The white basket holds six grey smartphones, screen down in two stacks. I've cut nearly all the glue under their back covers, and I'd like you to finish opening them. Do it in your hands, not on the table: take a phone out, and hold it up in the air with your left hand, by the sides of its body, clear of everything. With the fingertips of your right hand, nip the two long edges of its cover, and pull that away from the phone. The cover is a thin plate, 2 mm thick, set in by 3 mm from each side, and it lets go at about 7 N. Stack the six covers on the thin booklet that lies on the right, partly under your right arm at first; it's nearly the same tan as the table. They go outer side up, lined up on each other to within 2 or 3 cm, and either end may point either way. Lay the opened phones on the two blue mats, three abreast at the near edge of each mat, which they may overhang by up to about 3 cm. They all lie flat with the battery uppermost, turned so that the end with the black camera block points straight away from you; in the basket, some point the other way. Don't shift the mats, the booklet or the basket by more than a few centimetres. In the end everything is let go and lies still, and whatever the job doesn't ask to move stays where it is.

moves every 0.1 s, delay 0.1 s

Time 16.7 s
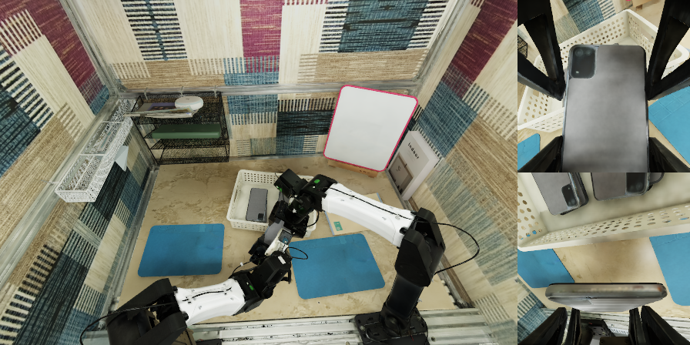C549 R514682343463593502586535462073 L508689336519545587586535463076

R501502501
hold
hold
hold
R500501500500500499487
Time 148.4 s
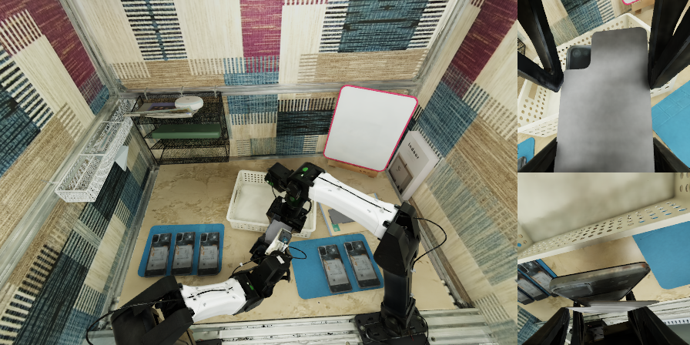C549 R516679344479598496587517454068 L508691337521544587587533463076

R532465525505497505500 L483519474498499502490
R540458529508497504500 L486508469
R548458528507501503500 L497498472497494497490
R554464523504505502500 L501498478495489496490
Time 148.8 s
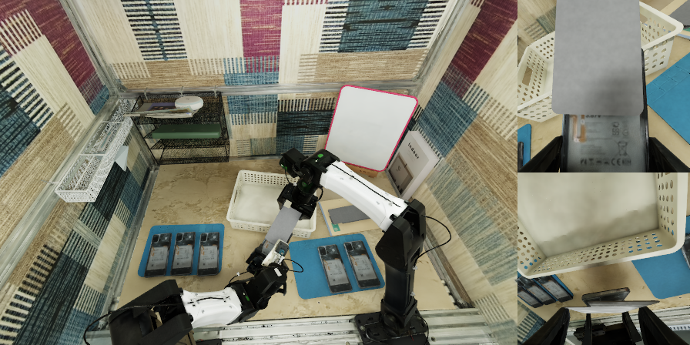C549 R525674355476597501585522452068 L506696329523546586585534459076

R561479516498511501500 L503504485492484497490
R563490513494517501500 L505507489490482498490
R564499512493521501500 L505511490489481498490
R562504507490522502500 L503513489489481499490
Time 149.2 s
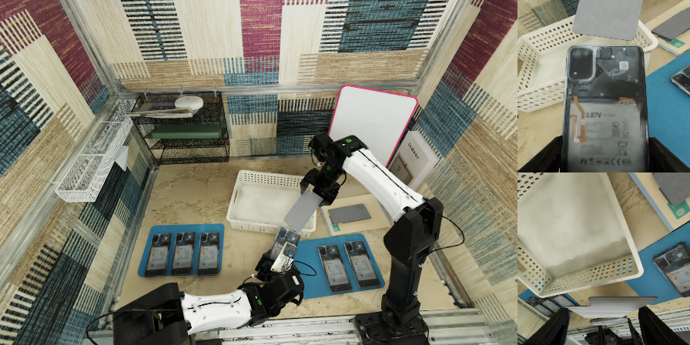C549 R545671365476597503576521439069 L514693324520551584591523464076

R558504505490523503500 L501515488488481500490
R555502507490524504500 L501515487488481501490
R555506507488525504500 L502514487488480501490
R554511507486525504500 L503514486488480501490
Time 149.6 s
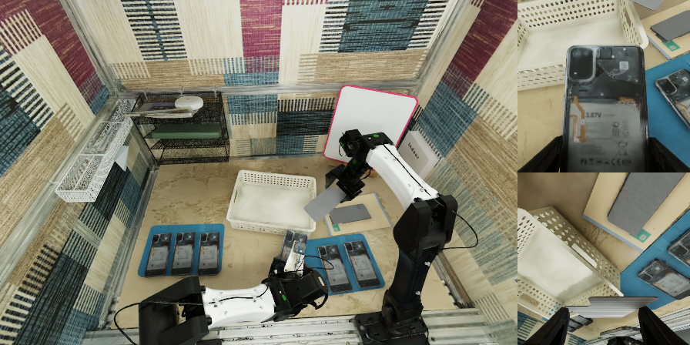C549 R566675372476597503557517420069 L523695322513560579596512475076

R553515509485525504500 L504514484487480501490
R552513511486525504500 L505514482486480502490
R545516508488522505500 L509518480483479501490
R538521505489519506500 L512522479481478500490
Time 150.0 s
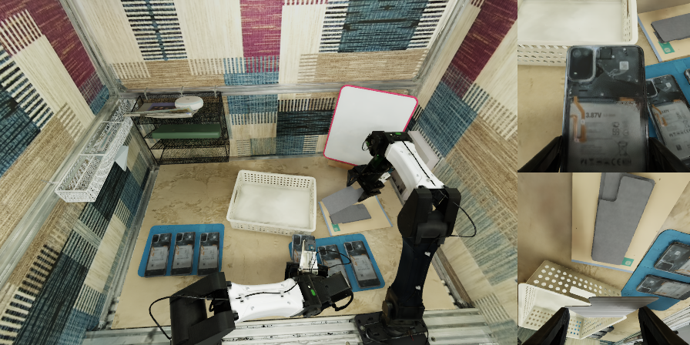C549 R587683378473596498532507406069 L533695319506568573600501491076

R523528499490513508500 L505533484483481503490
R512533499493508510500 L496542490486485505490
R503538498495503511500 L486546495491490509490
R500541497497501511500 L483545500494494510490
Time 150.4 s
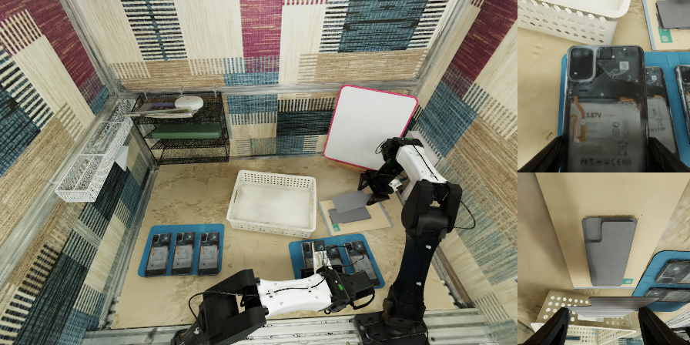C549 R597693379467594494518500402069 L543702316501578563600493507076

R498535499499500509500 L483535502497496509490
R497526500500499508500 L485527503499497507490
R496518502501499506500 L484518502499497506490
R495515501501499505500 L482515500499498508490
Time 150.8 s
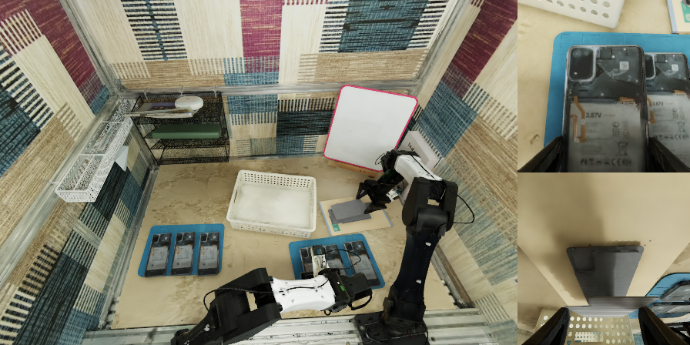C549 R599706379461592492517499401069 L544711317499580560599494509076

R495513497499499504500 L479514499499498509490
R495511496499499504500 L477514499499498510490
R495506496498500503500 L477513499499498510490
R495501495498500503500 L476513498499498510490
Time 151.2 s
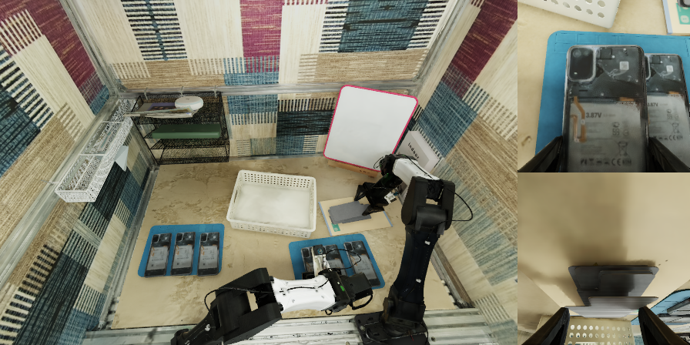C549 R599711380460591493518500402068 L545711317500580560599492510076

R495499495498500502500 L477512498499499510490
R495499495498500502500 L482508499499499508490
R495499495497500502500 L489503500500499506490
R495498495497500502500 L495499501
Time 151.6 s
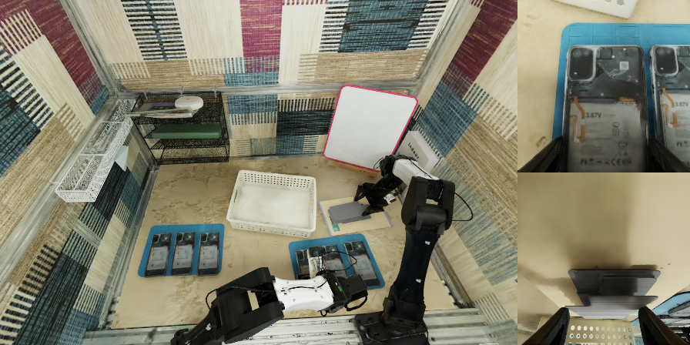C549 R599711380459591494517501402068 L540715316494581559599499511076

R495498495497500502500 L499497501
R496498495498500502500 L501496502
R496498495 L503496502
R497498496 L504496502
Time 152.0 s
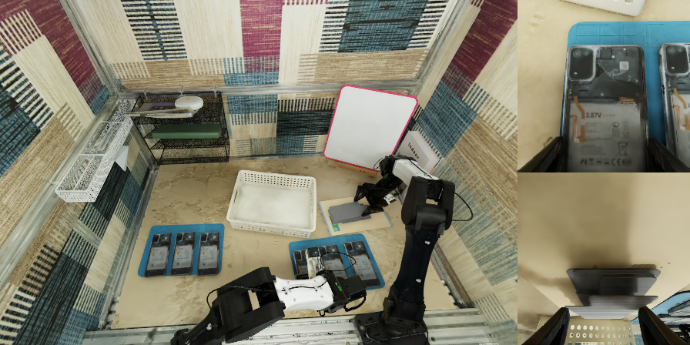C549 R598711380458591493517501402068 L539715316491581558599502511076

R498499496 L504496501
R498499497 L504497501
R499499498
hold
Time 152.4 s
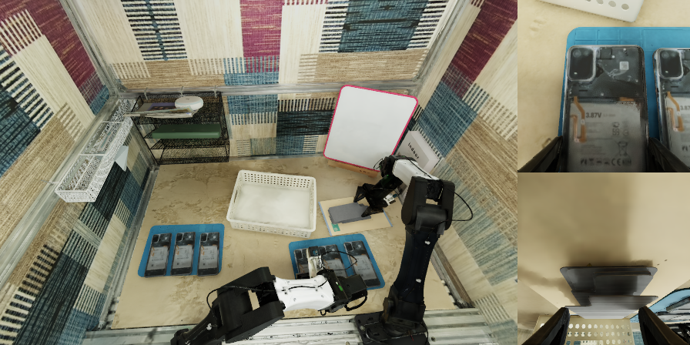C549 R598711379457590492517499401068 L539714317492580559599501512076

R500498501
R500498501
R500498501
R501498501
R501498501
R500498501
R500498501
R500498501
R501498501
R501498501
R500498501
R500500501500500502500 L500505499
R500502501500500503500 L500510499
R500503501500500504500 L500511500
R500503501499500503500 L499510500
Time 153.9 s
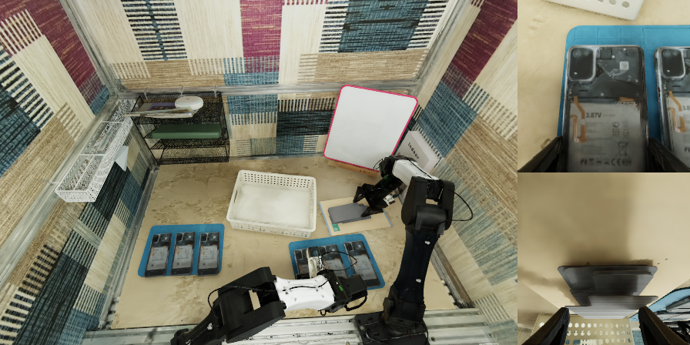C549 R597711379456589492518500402068 L539715317491580559599502512076

R501504500499500502518 L499506500500500499514
R502504500499500502518 L498504499500501499510
R503505501499500501512 L497504499500501500507
R503505501 L496505497
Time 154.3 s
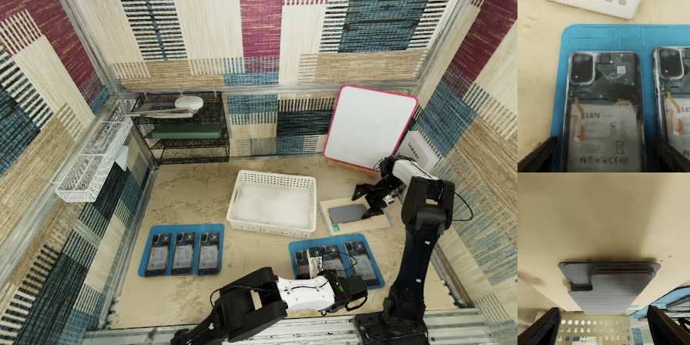C549 R597711378455589492518500402085 L541716317493579560599500512086

R503505501 L495505497
R502505501 L495504497
R501504500 L498502498
R499485500501500492500 L500482498
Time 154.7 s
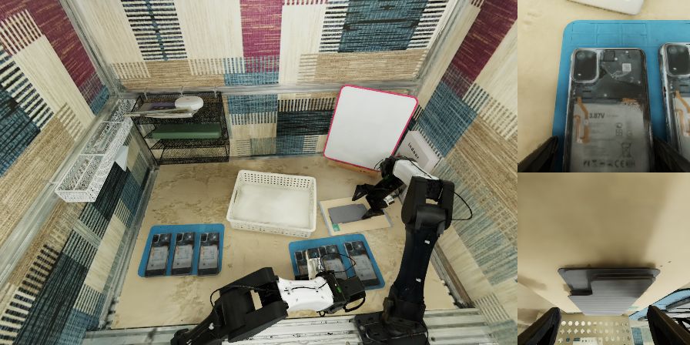C549 R597712379454588491518500402085 L539718317492579560599501512086

R497466500503500484500 L501464498
R496448500504500477500 L493448498
R494430502507500472500 L487435498
R495420501509501470500 L472432496
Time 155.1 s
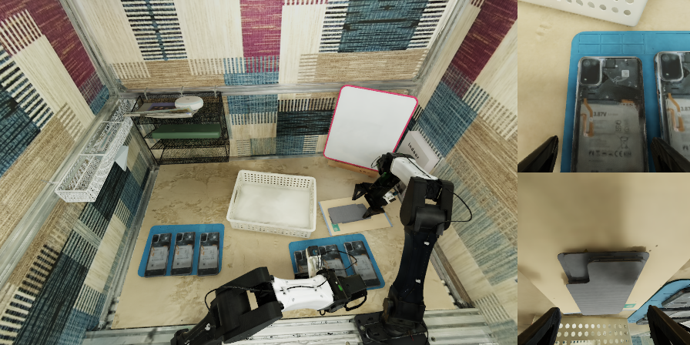C549 R596706378465593491519497402085 L538710317492579560599501512086

R498419497507503470500 L461437493
R503445492503505477500 L458452493
R507469491501505485500 L460466494497500504500
R508489488498505491500 L471478496497500504500
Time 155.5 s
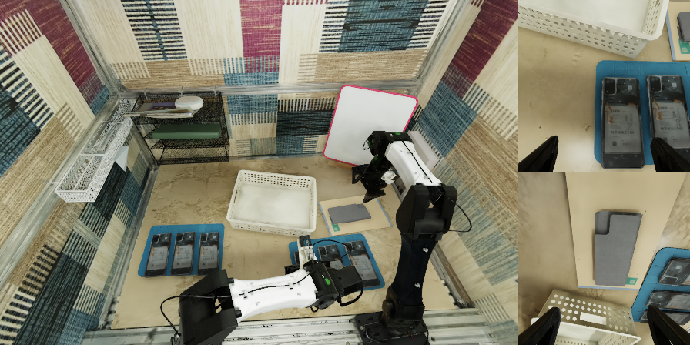C549 R592685381486599499522502402085 L529690316496579562599497511086

R509493493499504493500 L478484496497500504500
R507493496501503495500 L486490497498500503500
R506493498502503495500 L490494497
R504493499503502497500 L494496498
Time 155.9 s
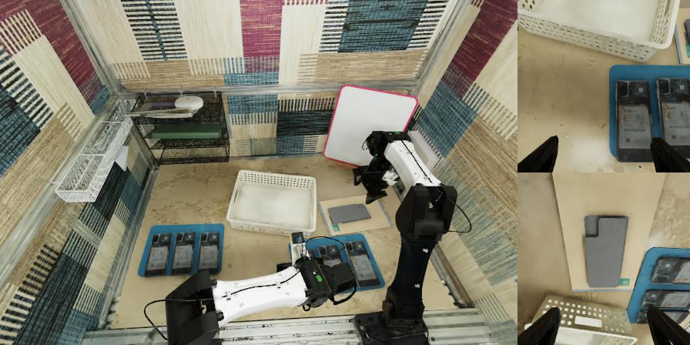C549 R593685379491599496519498402085 L524685315493579561599500511086

R503493499503501498500 L495496499
R501495500 L496496499
R500498502 L496496499
R499501503 L497497500
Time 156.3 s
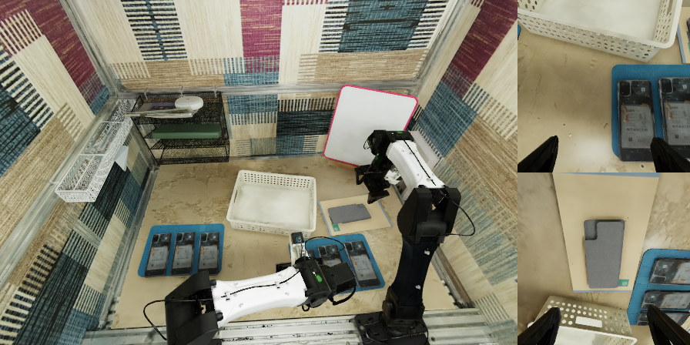C549 R594683378493600498518499402085 L523685315493579561599501511086

R499502502 L498498500
R499502502
R499502501
R499502501 L501501499
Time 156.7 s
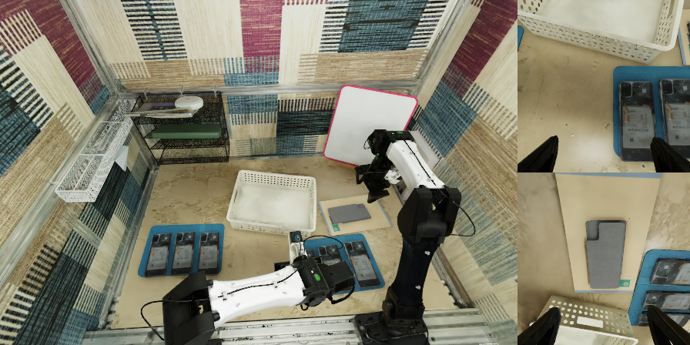C549 R594683378493600499518500402085 L522684315492579561599501512086

R499502500
R499502500
R499502500
hold
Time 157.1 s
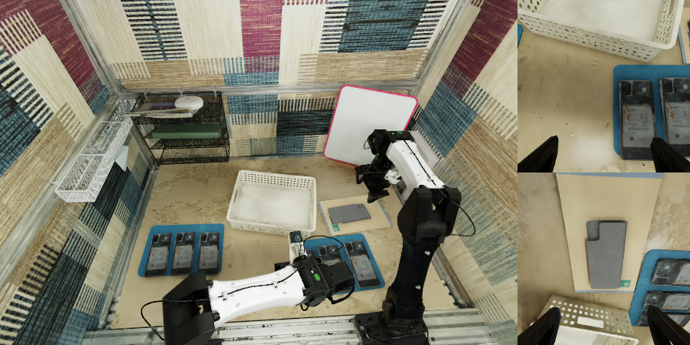C549 R594683378493600499518500402085 L522684315493580560599501511086

hold
hold
hold
hold
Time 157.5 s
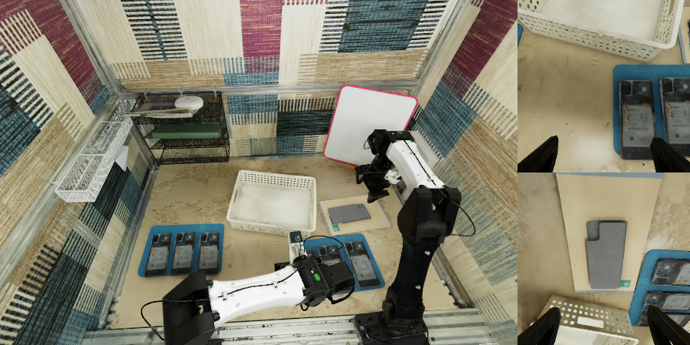C549 R594683378493600499518500402085 L522684315493580560599501511086

hold
hold
hold
hold
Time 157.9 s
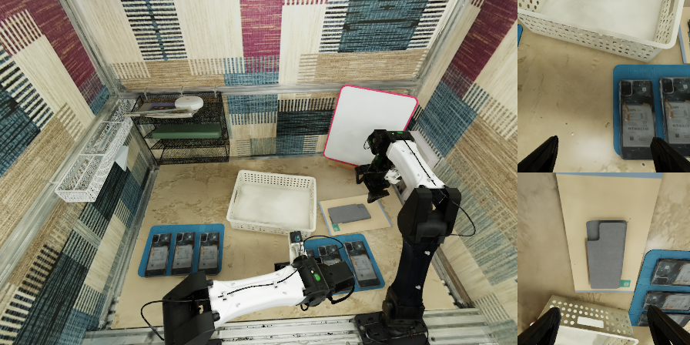C549 R594683378493600499518500402085 L522684315493580560599501511086

hold
hold
hold
hold
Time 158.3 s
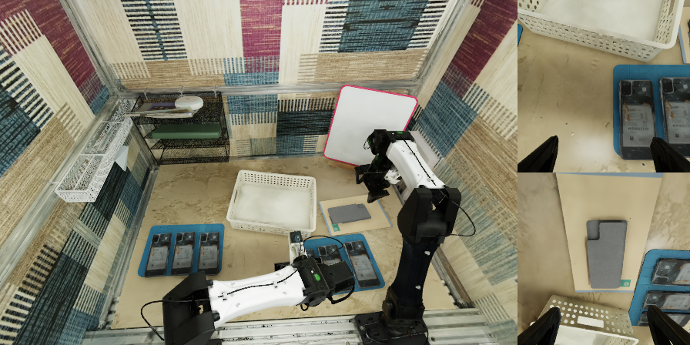C549 R594683378493600499518500402086 L522684315493580560599501511086

done
